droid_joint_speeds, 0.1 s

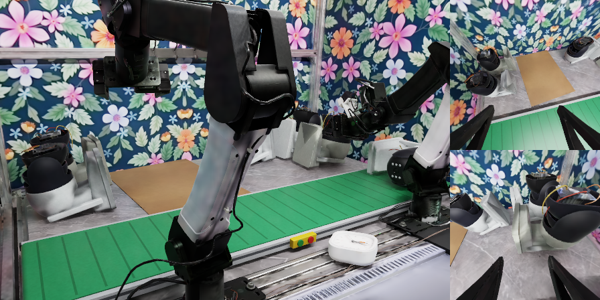R joints -15 70 27 18 -12 8, 362 -378 143, 91 -6 -42, -15 -97 -19, 69. L joints 10 65 75 -47 20 14, 334 294 315, 79 -22 -58, -27 -96 0, 96. Camera -436 544 411, 81 -51 -27, -53 -85 1

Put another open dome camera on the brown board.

[-0.02, 0.01, 0.04, -0.05, -0.03, -0.02, 0.27, 0.00, 0.00, 0.00, 0.00, 0.00, 0.00, 0.00]
